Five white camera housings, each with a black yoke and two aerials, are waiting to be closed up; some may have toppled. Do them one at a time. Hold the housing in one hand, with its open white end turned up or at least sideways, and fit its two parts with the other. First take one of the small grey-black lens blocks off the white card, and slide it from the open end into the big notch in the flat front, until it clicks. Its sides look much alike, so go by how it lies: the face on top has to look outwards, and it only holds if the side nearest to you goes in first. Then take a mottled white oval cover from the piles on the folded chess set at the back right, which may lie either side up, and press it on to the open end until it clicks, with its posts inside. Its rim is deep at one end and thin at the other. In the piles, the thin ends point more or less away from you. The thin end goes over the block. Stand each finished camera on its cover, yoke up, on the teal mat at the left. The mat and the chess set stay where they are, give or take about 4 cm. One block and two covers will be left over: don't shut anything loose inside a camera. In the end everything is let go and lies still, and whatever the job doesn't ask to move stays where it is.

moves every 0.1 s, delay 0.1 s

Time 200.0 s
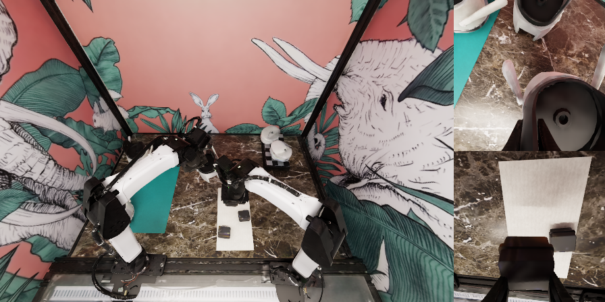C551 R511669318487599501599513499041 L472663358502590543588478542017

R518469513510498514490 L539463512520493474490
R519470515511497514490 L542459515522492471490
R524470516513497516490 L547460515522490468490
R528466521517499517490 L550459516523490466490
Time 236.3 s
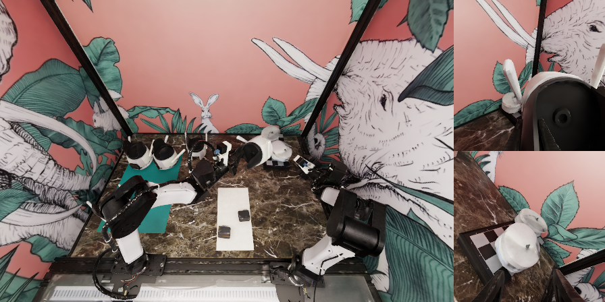C551 R589664370460522589559432544053 L522636361572484567568497426017

R518511505521502473500 L489481500559482549490
R517512504521503473500 L489481500559482549490
R517513503521503473500 L489481500559482550490
R516512502520504474500 L489481500551484541490
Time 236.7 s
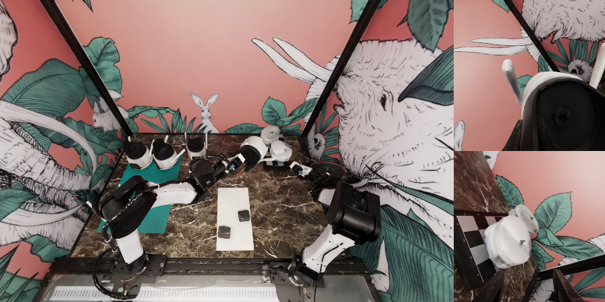C551 R591668372461515591541414532053 L523637360573485567558566452017

R516510501519505475500 L489481500541487532490
R514506499516505479500 L489480500530490521490
R514506499514506481500 L489480500520493511490
R514506499513506483500 L489480500513495504490
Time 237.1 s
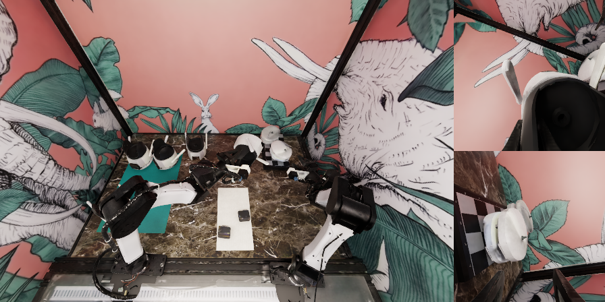C551 R591672373462509592522404518053 L523637361572485567532594486017

R514509498511506485500 L489480500508497500490
R513510498510507486500 L489480500506497498490
R513509497510507487500 L489480500504498496490
R512507497508507490500 L489480500504498496490
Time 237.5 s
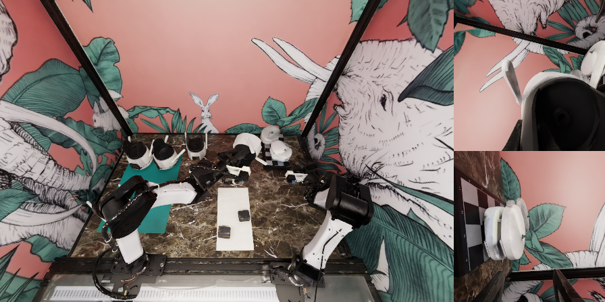C551 R591674373463504593509401509053 L522637361572485567527596492017

R512505497505507494500 L490482500503498496490
R512503497503507496500 L493487500503499496490
R513503498502507497500 L496493500501499497490
R513504498501507498500
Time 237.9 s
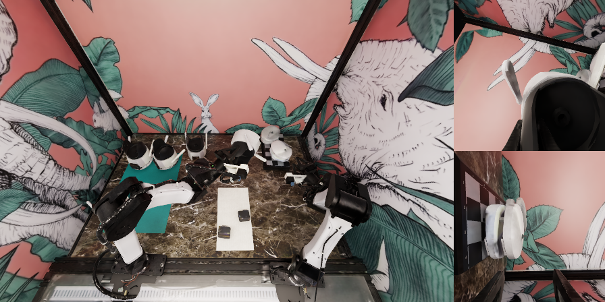C551 R591674373463502593504400504053 L520632361571481568530595496017

R513504498501507499500
R511504498501506499500
R509504499500504500500
R505503499
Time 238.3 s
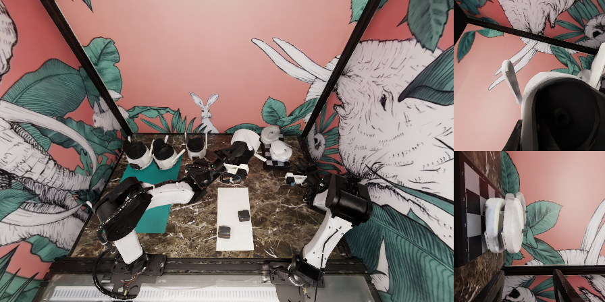C551 R594675373467502594502400503053 L520632360571480568530595496017

R502501500
hold
hold
hold
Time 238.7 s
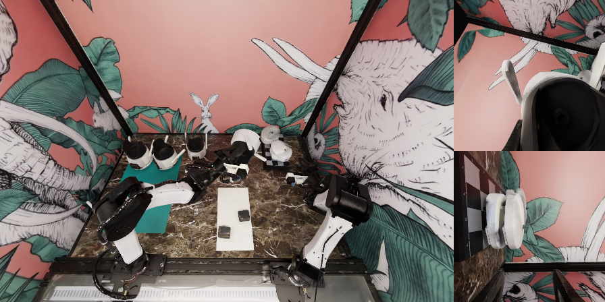C551 R595675373468502595502400503053 L520632360571480568531595496017

hold
hold
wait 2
R505508507500502499481
R510515513499505498481
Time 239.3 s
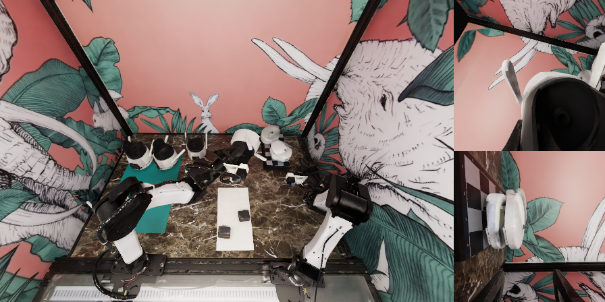C551 R595676373468502595502400503049 L520632361571480568531595496017

R511514514500505497489
R506504519501504497500
R502497521502503497500
R499496523502502498500
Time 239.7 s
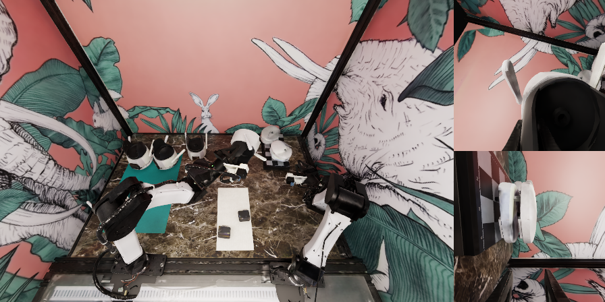C551 R598681376472504596501400504035 L520632361571480568531595496017

R496499521
R497502517
R499501512
R499500511
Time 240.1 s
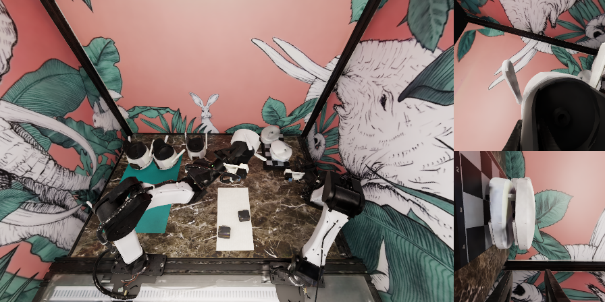C551 R597681381473503596500400503035 L520632361571480568531595496017

R498499511
R496499513
R495498514
R496499512
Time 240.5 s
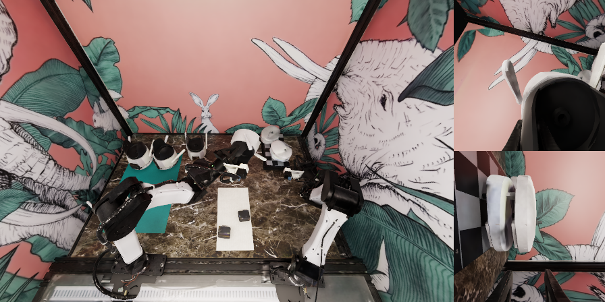C551 R596681383474503596500400503035 L520632361571480568531595496017

R498499509
R499499507
R499499506
R499498505
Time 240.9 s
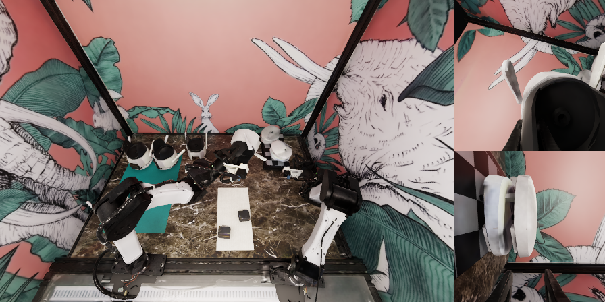C551 R596681385474503596501400504035 L520632361571480568531595496017

R498498505
R498499504
R499499503
hold
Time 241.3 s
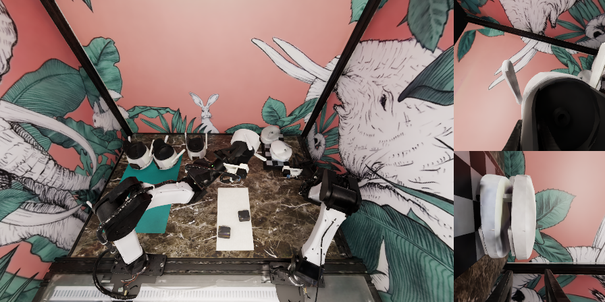C551 R596681386474503596500400503035 L520632361571480568531595496017

hold
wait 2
R493500501500499500500
R485500502500497500500
R486500502500497500500
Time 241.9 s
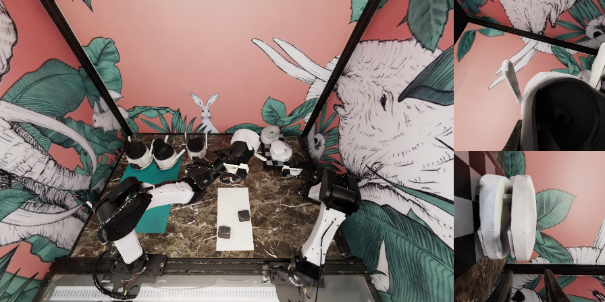C551 R595681386473503596500400504035 L520632361571480568531595496017

R486500502500497500500
R488500501500497500500
R488500501
R490500501
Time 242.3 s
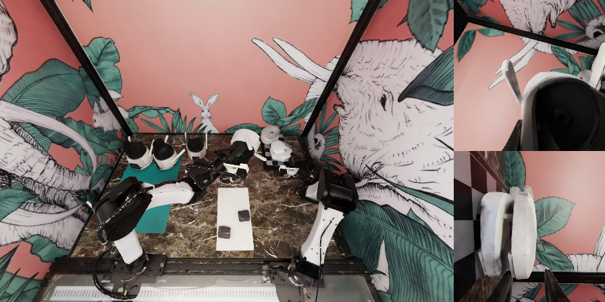C551 R590681387470503595500400504035 L520632361571480568531595496017

R491500500500498500500
R493500500
R492500500500498500500
R490500500
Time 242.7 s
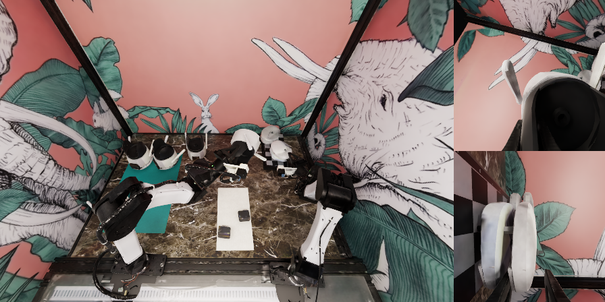C551 R587681388468503595500400504035 L520632361571480568531595496017

R491500500500498500500
R495500500
R498500499
hold
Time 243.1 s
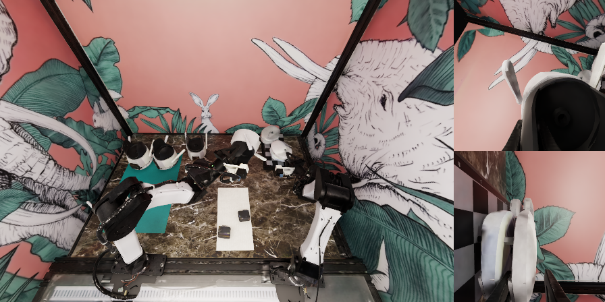C551 R585681388467503594500400504035 L520632361571480568531595496017

hold
R499490500505499498465
R498479502511499496465
R498478502511499496482
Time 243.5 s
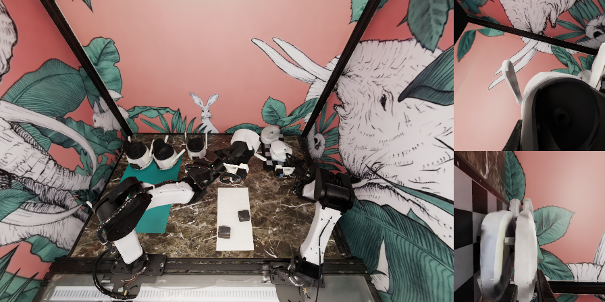C551 R585680388467502594499400502018 L520632361571480568531595496017

R498481501510500497483
R498469500507500497484
R499455500506500498490
R496437501501498503490
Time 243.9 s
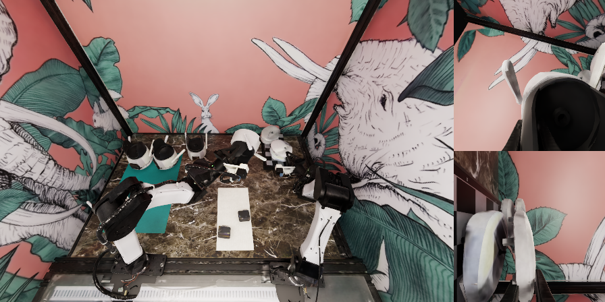C551 R585677388466499594497400498016 L520632361571480568531595496017

R493420502499496507490
R488427503493494513490
R484445504488492518490
R481471503481492522490
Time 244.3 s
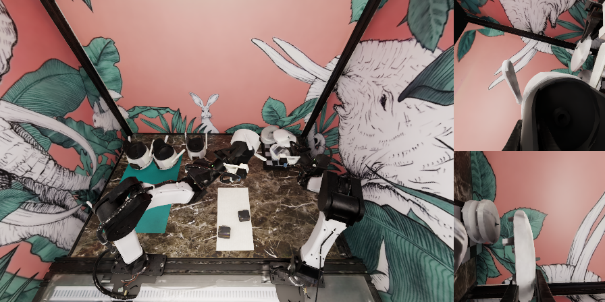C551 R584656390465496593502400497016 L520632361571480568531595496017

R480485502477491524490
R479487501477491524490
R479480501479492523490
R477476501480492522490
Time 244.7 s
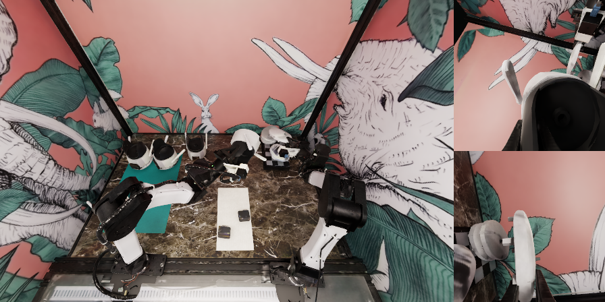C551 R579653393458508591522404519016 L520632361571480568531595496017

R476475501480492522490
R474474502480492522490
R474475502479492522490
R472474503479492521490
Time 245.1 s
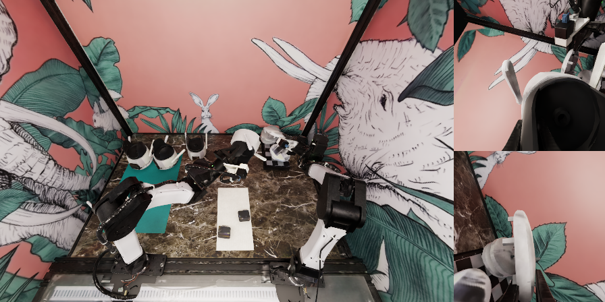C551 R573650396451517585538416539016 L520632361571480568531595496017

R470475503478492521490
R469478501477492521490
R468483500475491522490
R468489498473491522490
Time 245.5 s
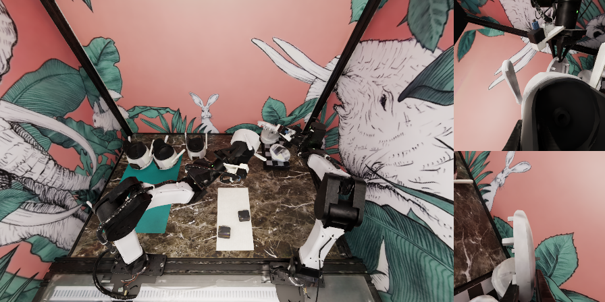C551 R565641399442521579549431554016 L520632361571480568531595496017

R468492496472492522490
R467491491472492521490
R466488488472492521490
R475490488479494516490
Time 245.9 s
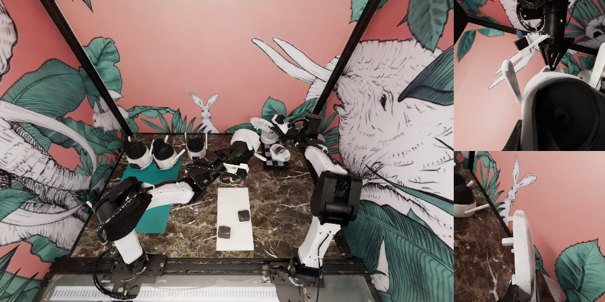C551 R556637400433527569555456571016 L520632361571480568531595496017

R478492485482495514490
R481495484484495512490
R481491483487495511490
R483487486491495509490
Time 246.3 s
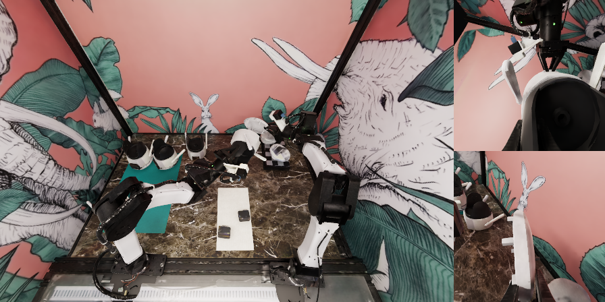C551 R550638398428531562557476578016 L520632361571480568531595496017

R487485485495496507490
R490483485498497505490
R491483483500497504490
R490483481501497503490
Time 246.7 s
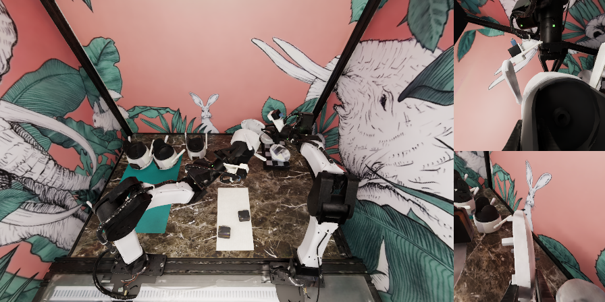C551 R547639396426533559557484581016 L520632361571480568531595496017

R490482480502497503490
R491479481503497503490
R492477483504498502490
R494477487505498502490
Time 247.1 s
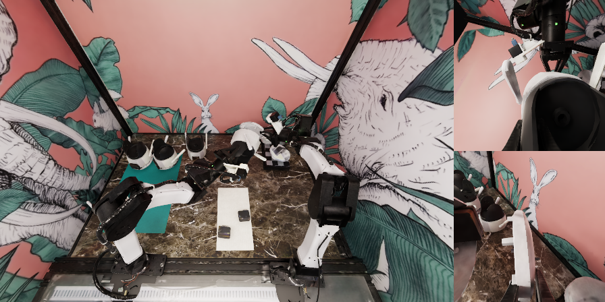C551 R545640393425534557557488582016 L520632361571480568531595496017

R495477489505498502490
R496478491505498502490
R497479491505498502490
R497479491505498502490
R497480491505498502490
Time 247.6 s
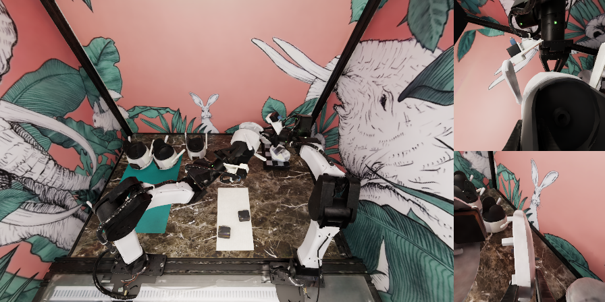C551 R545640392425533557556487582016 L520632361571480568531595496017

R497481492505498502490
R497485495503498501490
R498493497
hold
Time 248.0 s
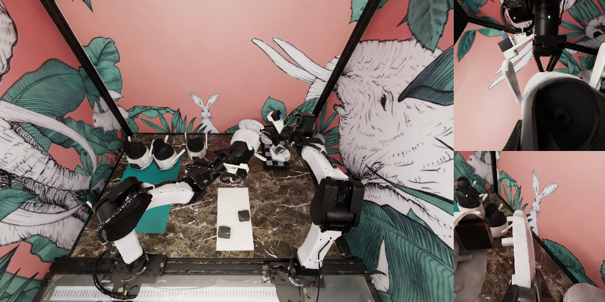C551 R544634390424530558556484582016 L520632361571480568531595496017

R500503501
R500503501
R500503501
R500502501
R500502501
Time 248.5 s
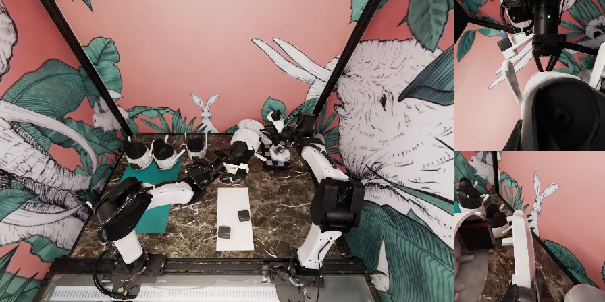C551 R544634390423530557555485582016 L520632361571480568531595496017

R500502502
R500501502
R500501502
R500502502
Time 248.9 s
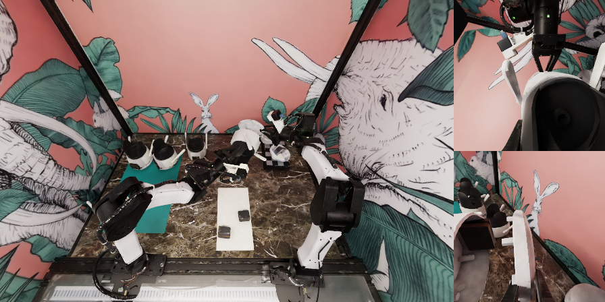C551 R544634390423530557555485582016 L520632361571480568531595496017

R500503502
R501503501
R500503501
R500504501
R501504501
R501503501
R501503501
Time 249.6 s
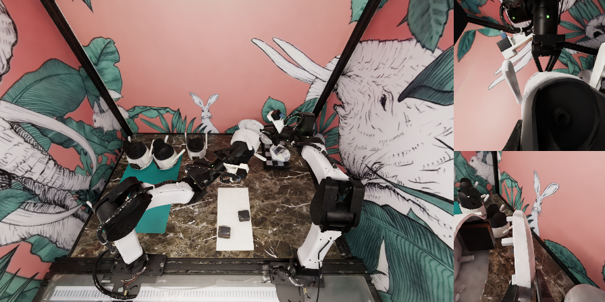C551 R544634390423530557555485582016 L520632361571480568531595496017

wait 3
R498500498501499500490 L500500501
R496500496501497501490 L499500501501499500490
R493500493502495501490 L498499502
R491499491502493501490 L498499502501498500490
R489499490502492501490 L497498503
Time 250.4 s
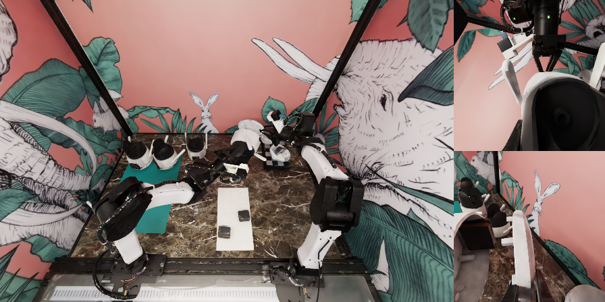C551 R543634389423530556554485583016 L520632361571480568531595496017

R489500489502492501490 L496498503501497500490
R491500490501493501490 L497498503501497500490
R491501491500494501490 L496498504501497499490
R490502492500495501490 L495497504501497499490
